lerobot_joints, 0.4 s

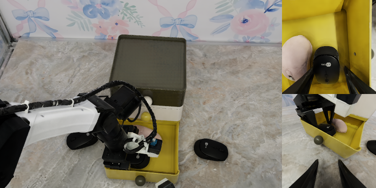R joints 90 92 17 28 51 34, 130 -32 33, 77 44 -46, 53 -84 9, 49. L joints -38 100 60 -39 14 61, 239 62 36, -2 -31 -95, -98 17 -4, 70. Camera -111 11 778, 61 3 -79, 4 -100 -1
{"right_j1.pos": 90.4, "right_j2.pos": 91.7, "right_j3.pos": 16.9, "right_j4.pos": 27.9, "right_j5.pos": 51.0, "right_j6.pos": 33.8, "right_grip.pos": 54, "left_j1.pos": -38.2, "left_j2.pos": 100.3, "left_j3.pos": 60.3, "left_j4.pos": -38.9, "left_j5.pos": 13.9, "left_j6.pos": 60.9, "left_grip.pos": 76}

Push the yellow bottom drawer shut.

{"right_j1.pos": 90.4, "right_j2.pos": 91.7, "right_j3.pos": 16.9, "right_j4.pos": 27.9, "right_j5.pos": 51.0, "right_j6.pos": 33.7, "right_grip.pos": 52, "left_j1.pos": -34.3, "left_j2.pos": 93.4, "left_j3.pos": 71.4, "left_j4.pos": -55.9, "left_j5.pos": 15.8, "left_j6.pos": 62.2, "left_grip.pos": 76}
